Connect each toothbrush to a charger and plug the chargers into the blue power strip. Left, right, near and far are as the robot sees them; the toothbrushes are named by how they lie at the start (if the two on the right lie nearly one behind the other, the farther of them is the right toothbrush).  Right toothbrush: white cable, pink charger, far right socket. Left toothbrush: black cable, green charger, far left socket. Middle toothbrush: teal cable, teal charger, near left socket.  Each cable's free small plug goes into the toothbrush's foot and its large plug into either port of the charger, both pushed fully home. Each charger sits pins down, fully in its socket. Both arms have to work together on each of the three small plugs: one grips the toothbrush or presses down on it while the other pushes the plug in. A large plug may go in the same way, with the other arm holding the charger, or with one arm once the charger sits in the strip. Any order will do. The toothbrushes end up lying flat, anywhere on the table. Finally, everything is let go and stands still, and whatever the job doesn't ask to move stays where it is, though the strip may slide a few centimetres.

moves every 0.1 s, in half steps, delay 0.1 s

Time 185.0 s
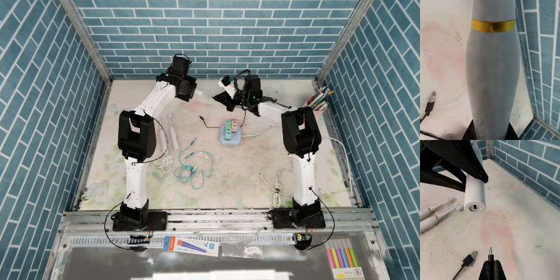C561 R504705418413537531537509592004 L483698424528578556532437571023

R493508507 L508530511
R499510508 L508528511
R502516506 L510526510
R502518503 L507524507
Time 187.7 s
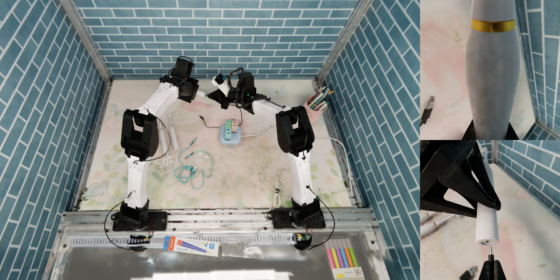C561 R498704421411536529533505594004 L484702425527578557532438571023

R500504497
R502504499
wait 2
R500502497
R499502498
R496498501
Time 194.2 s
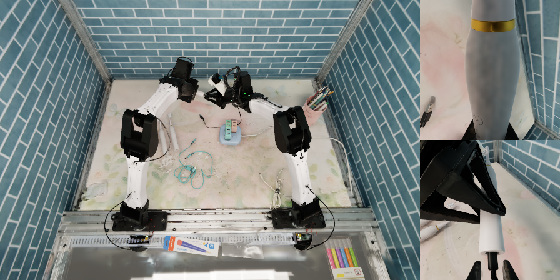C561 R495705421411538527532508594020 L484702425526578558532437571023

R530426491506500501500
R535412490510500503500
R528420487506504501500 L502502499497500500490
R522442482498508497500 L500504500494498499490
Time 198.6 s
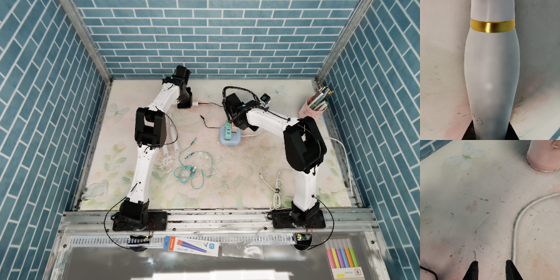C561 R558712396551567554569506428026 L476731430518592534495467594023

R514488495503504488500 L501496502
R512488496503504488500
R510490497503502490500
R507492500503502493500
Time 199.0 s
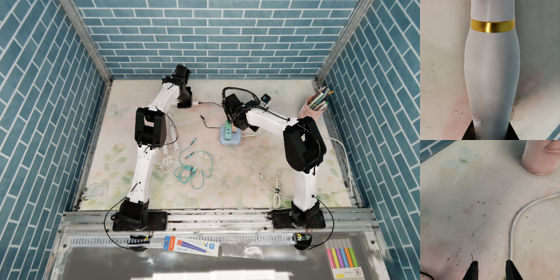C561 R559711396554565554568505427026 L476731430519592534495466594023

R504496499
hold
hold
hold
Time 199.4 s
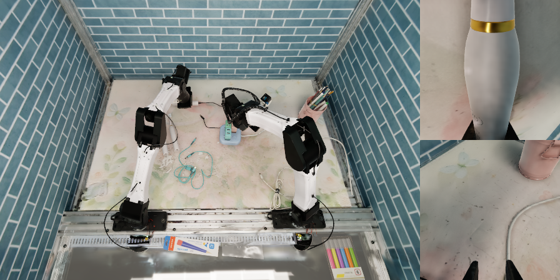C561 R560710396556563554567503426026 L476731430519592534495466594023

hold
L502500499500500500514
L500500500500500500511
L500500500500500500510
hold
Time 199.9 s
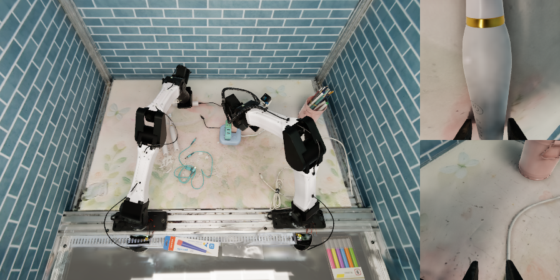C561 R560710396556563554567503426026 L476731430518592534495466594034

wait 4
R494500499 L500488497
R489498498500496503500 L500474497
R474494491498494504500 L500454497
R462490488499492506500 L500442497
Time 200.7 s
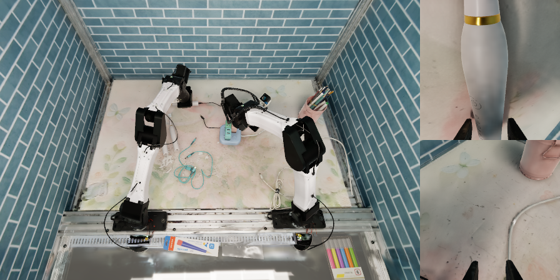C561 R559710396556563555568504427026 L476729430519592534495466594034

R443484482497490507500 L496452488496508505500
R431484476497490510500 L491474474491514509500
R423488472496492508500 L483496456484526516500
R422496467495492506500 L476506443482538520500
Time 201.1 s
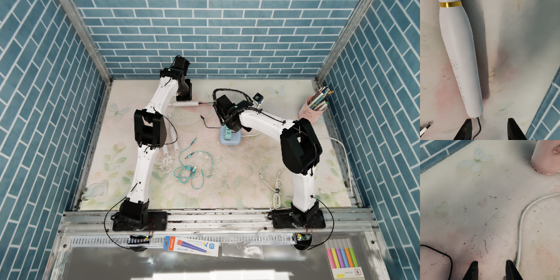C561 R548706394550563559572507431026 L476719431519591536498464593034

R451504473492496503500 L478502456487532517500
R455504471492498503500 L472490451489536515500
R449502470494498505500 L464478440490540517500
R459500478495498504500 L470472448492534513500
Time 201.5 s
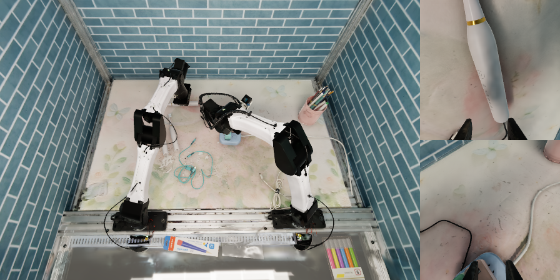C561 R537705391545565561575509435026 L473722424516595525515472595034

R449504470494496505500 L467448447497538512500
R443508469492496503500 L466438446500542510500
R456508477492498503500 L471448449499536508500
R451514473492496503500 L467454445497538510500
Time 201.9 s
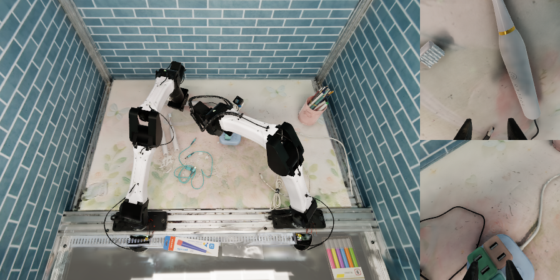C561 R526705388541566562577511437026 L469721416515597517533479592034

R449516470494496502500 L466460443495544511500
R459514478494496502500 L473468448496536508500
R449520473494494502500 L469464446496538508500
R446524473494494502500 L464464437496542508500
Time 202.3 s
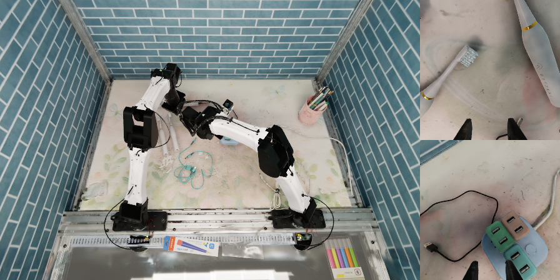C561 R517706385538567563579512440026 L464719409513599510549485586034

R458522479494498502500 L470466448497536507500
R452528475494496502500 L469468443495538506500
R449532473494496502500 L467472440495542506500
R458526479494496502500 L470478445495536506500
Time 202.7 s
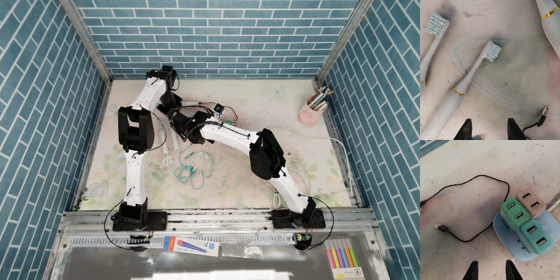C561 R507709382534568564581514443026 L460718402512599504563489577034

R450532475494496502500 L467478440494538505500
R447534474494496502500 L464478440494542505500
R456530480494496502500 L467480445495538504500
R452536475494494502500 L464482440494540505500
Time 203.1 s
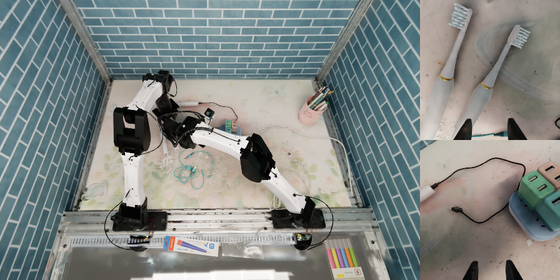C561 R497713380530569566582516446026 L456718394510599497576494565034

R456536473493494500500 L464482440494542505500
R460530479496496501500 L469482446494536505500
R465532478494496499500 L469482451494540505500
R476532480494494499500 L472484454492542503500
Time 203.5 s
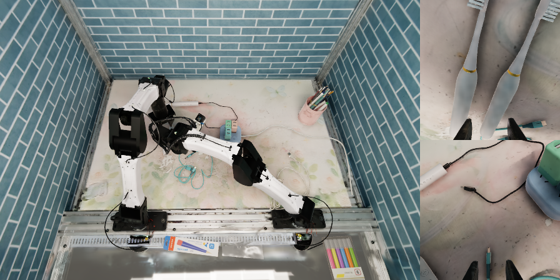C561 R487718377525570567584518449026 L452719387509599491586497551034

R484528484494496499500 L474486457492538503500
R487528489494496499500 L475488461492534503500
R487530492496496501500 L478490466494528502500
R486530495496496501500 L482488471495522504500
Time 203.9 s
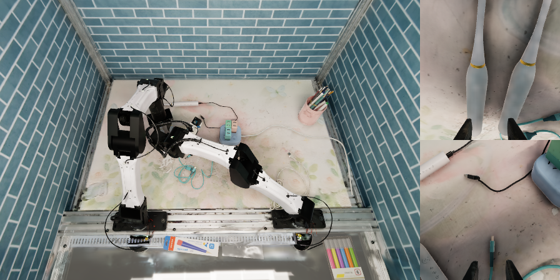C561 R484720375524571567585518450026 L450720383507599485593499536034

R490528497 L485492476497516502500
R495530496 L488494479498510504500
R499536496495498496500 L489500481500506503500
R501538494495498496500 L488502487
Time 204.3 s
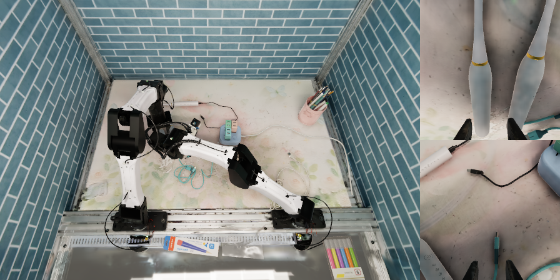C561 R482722375522571567585520451026 L449722382506598483595499530034

R502540496495498496500 L490502493
R502536496495498496500 L491496494
R502526496495498496500 L491492494
R502522496495498496500 L490490493
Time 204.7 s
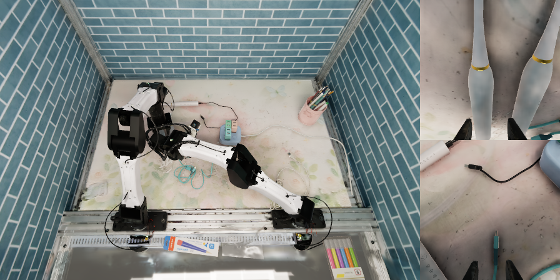C561 R482725375522571567585520451026 L449724381506598483595499530034

R504520495495498496500 L490486493
R504520495495498496500 L490486490
R504518495495498496500 L490486490
R504516495495498496500 L491486491
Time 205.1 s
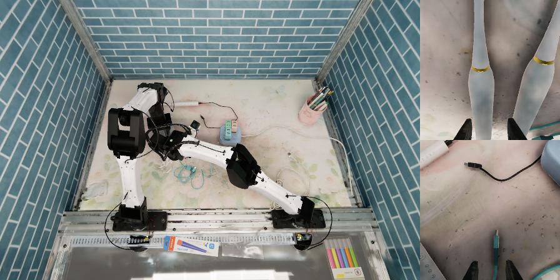C561 R482726375522571567585520451026 L448724381506598482596500529034

R503512498 L493486497
R502508499 L496490498
R502504499 L499498496
L499502496
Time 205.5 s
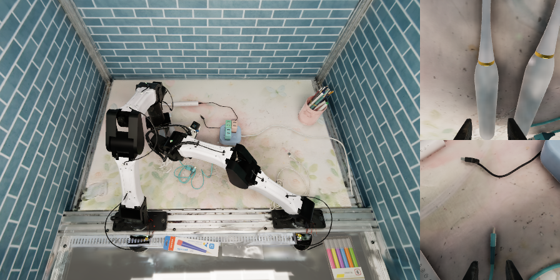C561 R482728374522572566585518451026 L448722381505599484596500529034

L502502496
hold
hold
hold
hold
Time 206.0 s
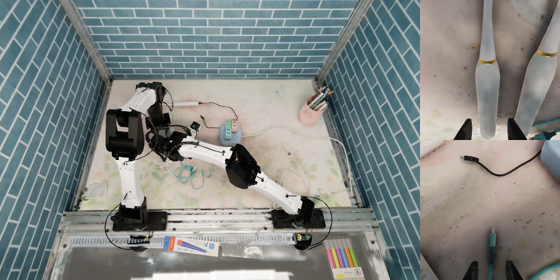C561 R482728374523572565586517451026 L447722380505599484596500529034

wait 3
R506502508502500499500 L503510498500502500500
R509504516503500498500 L504518495
R513512525509500496500 L504534492500504500500
R509512530512498496500 L502542496
R507502530513500498500 L502534503506504501500
R505494534514500502500 L503532508506504501500
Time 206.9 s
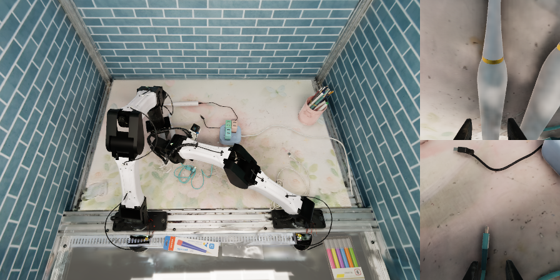C561 R484733374524571566587514453026 L447727377504598481596501528034

R502492533515500504500 L504530512506504501500
R507498530513500501500 L504530509
R503492528511502505500 L505526506
R502498523505502506500 L504522505
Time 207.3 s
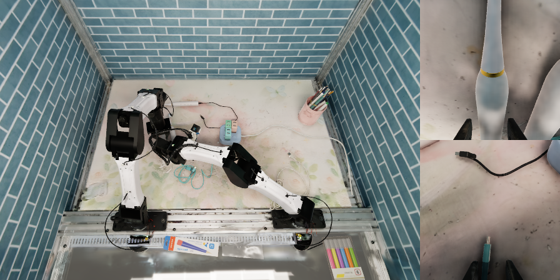C561 R485735377525568569588514455026 L447729378504599483596501528034

R502502520503504508500 L502518503
R503508515499502506500 L502518503
R506514508496502505500 L503518500
R505514506495502504500 L503518500500502500466
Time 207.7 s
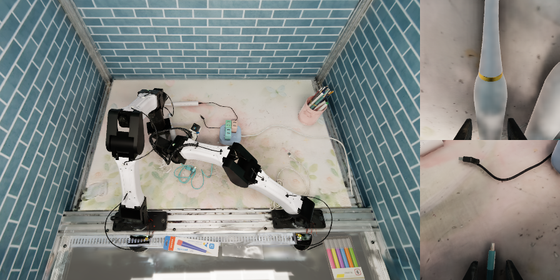C561 R485734379525566571588516455026 L447729379504599484596500528034

R506514505494502505500 L502516499498502501466
R505514504494502505500 L502514499497500500477
R505514504494502505500 L502514499497500500477
R505514504494502505500 L502514499497500500477
R505514504494504505500 L502514499
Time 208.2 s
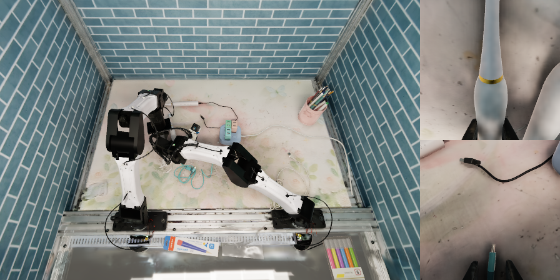C561 R485734379525565572588516455026 L447730379504599485596500528023

R505514504494504505500 L502512499
R505512504494502505500 L502512499
R504512502495502504500 L502512499
R504512502495502504500 L502512499
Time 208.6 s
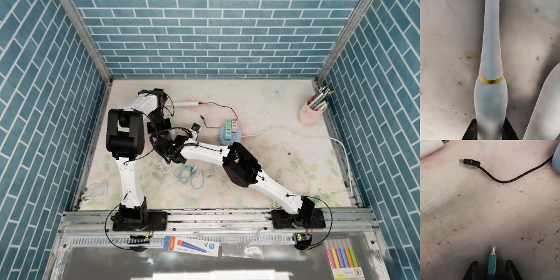C561 R485734379524565572588517455026 L447730379504599485596500528023

R504512499494502502500 L502512499
R503512498 L502512499
R502512496 L502512499
R502510496 L502512499
R502512496 L502512499
R502512496 L502512499
R502512496 L502512499
R502512496 L502512499
R502510496496500501474 L502512499
